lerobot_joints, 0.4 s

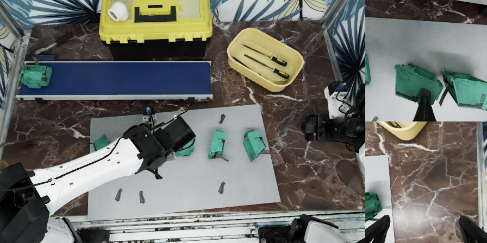R joints -19 72 54 -47 -7 -17, 283 -376 148, 43 -1 -90, -1 -100 1, 92. L joints -54 95 64 -48 -23 -60, 249 79 96, 40 8 -91, 15 -99 -2, 0. Camera -4 6 871, 39 -1 -92, -2 -100 0
{"right_j1.pos": -18.9, "right_j2.pos": 71.5, "right_j3.pos": 53.8, "right_j4.pos": -47.3, "right_j5.pos": -7.2, "right_j6.pos": -17.1, "right_grip.pos": 100, "left_j1.pos": -53.6, "left_j2.pos": 94.6, "left_j3.pos": 64.2, "left_j4.pos": -48.3, "left_j5.pos": -23.5, "left_j6.pos": -60.5, "left_grip.pos": 0}

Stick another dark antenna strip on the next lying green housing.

{"right_j1.pos": -18.9, "right_j2.pos": 71.5, "right_j3.pos": 53.8, "right_j4.pos": -47.3, "right_j5.pos": -7.2, "right_j6.pos": -17.1, "right_grip.pos": 100, "left_j1.pos": -53.5, "left_j2.pos": 95.1, "left_j3.pos": 63.1, "left_j4.pos": -47.0, "left_j5.pos": -23.4, "left_j6.pos": -60.6, "left_grip.pos": 0}
